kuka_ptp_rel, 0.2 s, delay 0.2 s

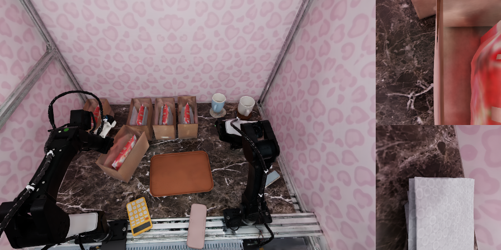R joints 7 113 67 -51 54 25, 332 -404 64, 2 -81 -58, -26 -57 78, 53. L joints 1 76 68 -56 14 24, 309 265 198, 40 -24 -89, -46 -89 3, 3. Camera -137 -26 881, 61 -7 -79, -10 -100 1

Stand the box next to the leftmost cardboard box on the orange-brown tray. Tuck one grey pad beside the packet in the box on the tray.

R: PTP_REL {A1 -0.72, A2 0.75, A3 -1.29, A4 3.54, A5 -0.01, A6 -2.42}
R: GRIP(53.9)
L: PTP_REL {A1 -8.68, A2 4.66, A3 3.78, A4 -0.01, A5 0.85, A6 2.24}
L: GRIP(2.5)
